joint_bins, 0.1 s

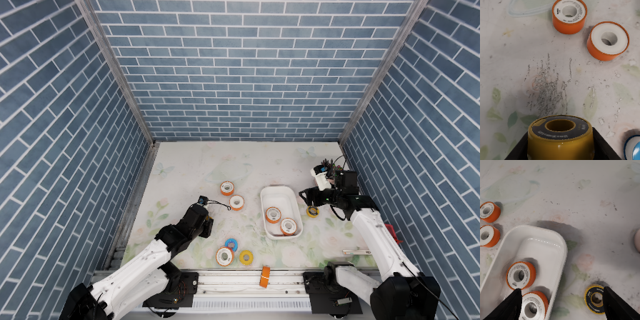R joints 0 64 50 -37 -22 -10, 303 -246 173, 59 36 -72, 36 -92 -17, 77. L joints -36 49 27 -30 -12 -16, 217 191 87, 60 -19 -77, -28 -96 2, 55. Camera -115 50 901, 63 -1 -78, 0 -100 1

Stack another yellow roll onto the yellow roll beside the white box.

134 134 137 121 124 131 209 124 130 128 138 130 133 40
